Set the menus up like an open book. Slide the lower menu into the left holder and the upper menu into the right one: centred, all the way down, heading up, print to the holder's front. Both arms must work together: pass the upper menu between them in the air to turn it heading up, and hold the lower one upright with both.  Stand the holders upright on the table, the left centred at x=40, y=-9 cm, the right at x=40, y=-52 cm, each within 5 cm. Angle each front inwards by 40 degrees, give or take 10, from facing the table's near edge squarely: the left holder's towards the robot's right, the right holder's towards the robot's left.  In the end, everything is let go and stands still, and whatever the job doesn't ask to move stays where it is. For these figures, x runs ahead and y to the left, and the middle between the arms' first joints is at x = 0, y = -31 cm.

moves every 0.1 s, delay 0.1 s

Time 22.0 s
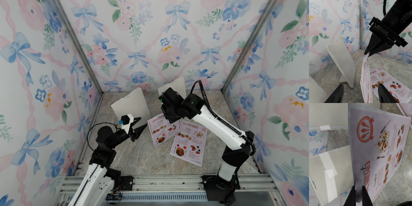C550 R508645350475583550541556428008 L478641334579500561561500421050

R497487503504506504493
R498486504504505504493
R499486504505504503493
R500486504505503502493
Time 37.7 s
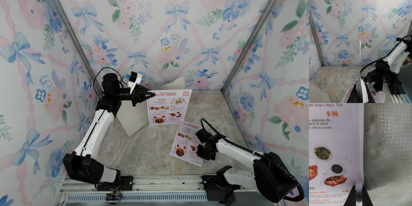C550 R571718313500600499593499463008 L493605350600500500500498400008

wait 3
R500499498
R501497499499496500493
R502496500499493500493
R504495504499488500493
R506494508499483500493
R507494512500479501493
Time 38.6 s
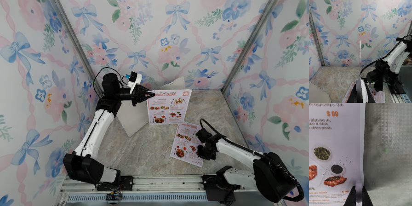C550 R571718313501600499595499468008 L493605350600500500500498400008

R507495516500476501493
R505495518501474501493
R503495521502472501493
R500495524503472501493
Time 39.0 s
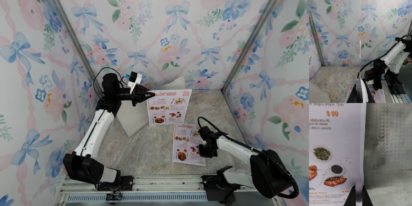C550 R574718315501600496600499491008 L493605350600500500500498400008

R498496526503471501493
R496496529504472502493
R495496531504472502493
R492496533505472503493
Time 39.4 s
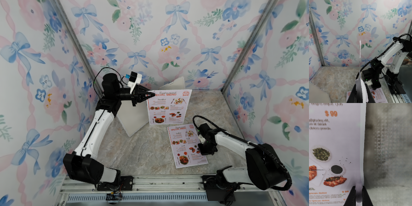C550 R575718319503600494598498517008 L493605350600500500500498400008

R490496536505472503493
R488496538505472504493
R487496539506474504493
R488496532506481504493
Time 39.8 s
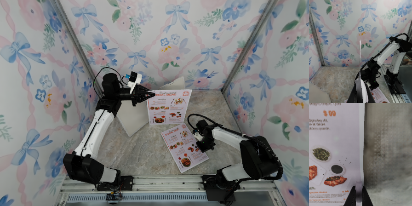C550 R574718324504600493592499540008 L493605350600500500500498400008

R488496530506483504493
R489496528505485504493
R489496527505486503493
R490496524505489503493
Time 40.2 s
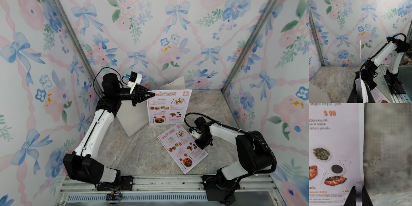C550 R572718330504600494582501558008 L493605350600500500500498400008

R490496522505490503493
R490496521505490503493
R489496522504490503493
R490496519504492503493
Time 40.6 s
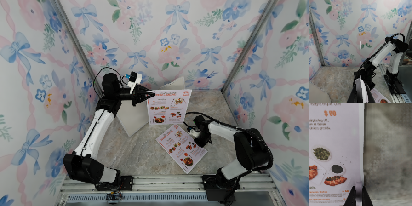C550 R571718333503600495575501566008 L493605350600500500500498400008

R490496518504493503493
R491496516504494503493
R491495515504496503493
R491495514504497503493
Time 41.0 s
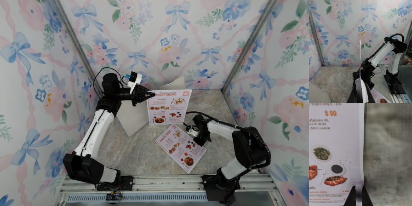C550 R570718336503600496571501570008 L493605350600500500500498400008

R492495513504498503519
R493495512503499503519
R493495511503499502515
R493495510502500502500
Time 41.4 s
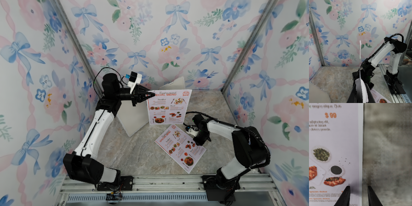C550 R569718337503600497570500572025 L493605350600500500500498400008

R494496508502500502500
R496497504
R498499500
hold
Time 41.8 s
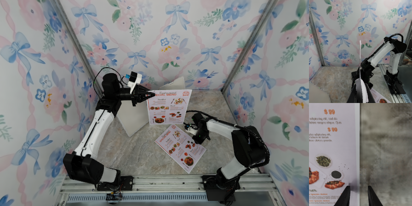C550 R568717339501600499570500572025 L493605350600500500500498400008

hold
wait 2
R500496500
R500493500
R501486503501500502500
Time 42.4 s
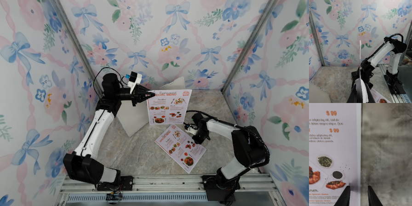C550 R567717339501600499569500572025 L493605350600500500500498400008

R502481505502500505500
R505475510504500510510
R507470516506499514510
R508470521508498519514
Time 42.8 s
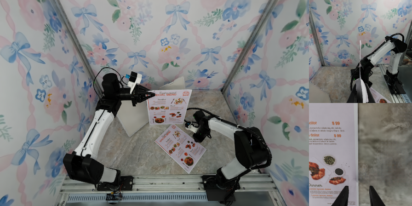C550 R567712342495600501570503571032 L493605350600500500500498400008

R505471524509497522509
R503472524509496524514
R501471526510495525510
R499471529511494526513
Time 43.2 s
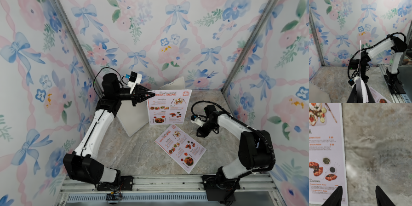C550 R571704350475596509570511570050 L493605350600500500500498400008

R498475531511494526508
R496481535510494526510
R494484538510495527507
R493484543511495527509
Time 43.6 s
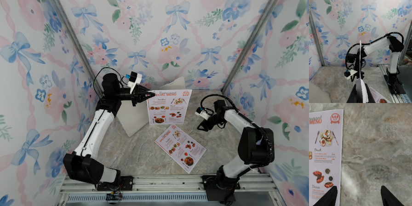C550 R572698361453586517565521573064 L493605350600500500500498400008

R493483545512496527506
R494485533510497520500
R495485533510497520506
R496484535510498522506
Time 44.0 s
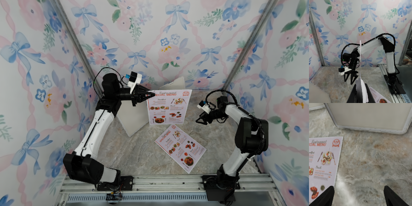C550 R571695373435572522558528576073 L493605350600500500500498400008

R498487530509498518500
R499488532509499519506
R498485535510498521506
R499486530508499518500
